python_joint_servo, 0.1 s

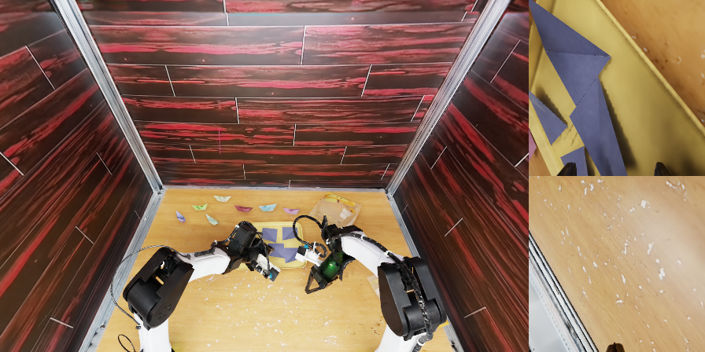R joints 15 105 67 -69 -42 -29, 219 -126 81, -40 58 -71, 45 -55 -70, 0. L joints -33 109 57 4 16 98, 359 11 37, 38 -59 -72, -53 50 -69, 42. Camera -57 -1 888, 70 4 -71, 4 -100 -1
right.servo_j([0.256, 1.831, 1.176, -1.205, -0.728, -0.504])
right.gripper.move(0.000)
left.servo_j([-0.584, 1.900, 1.000, 0.067, 0.284, 1.713])
left.gripper.move(0.042)

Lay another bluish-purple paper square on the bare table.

left.servo_j([-0.592, 1.907, 1.013, 0.066, 0.275, 1.701])
